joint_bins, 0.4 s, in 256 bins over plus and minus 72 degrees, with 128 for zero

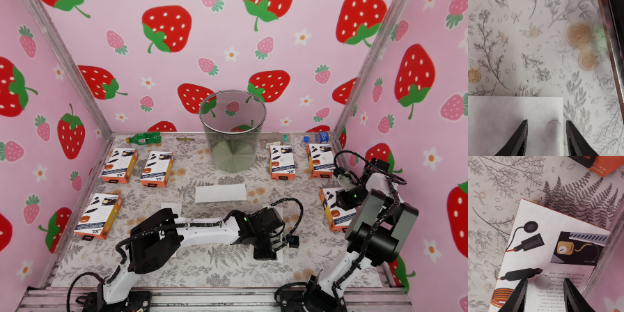R joints -34 105 72 -48 -12 -54, 322 -477 71, 26 9 -96, 37 -93 1, 41. L joints -69 127 91 -26 15 25, 149 -199 37, -8 -52 -85, -99 14 0, 42. Camera -116 -57 885, 63 0 -77, -1 -100 0

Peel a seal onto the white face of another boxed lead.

150 112 107 147 123 141 112 127 130 124 128 128 127 114
